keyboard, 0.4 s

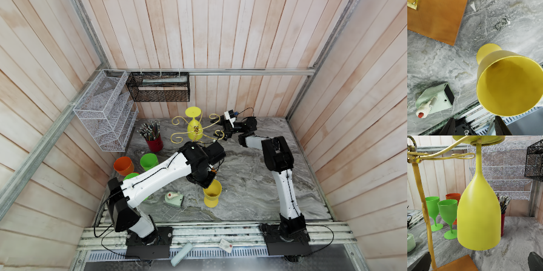R 57 663 592, -99 -9 -11, -12 3 99, 91. L -6 672 295, 7 99 9, 84 -1 -55, 36. Camera 882, 0 78 63, 100 0 0

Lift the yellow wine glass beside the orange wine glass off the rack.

R> a10 f2 s1 L> a1
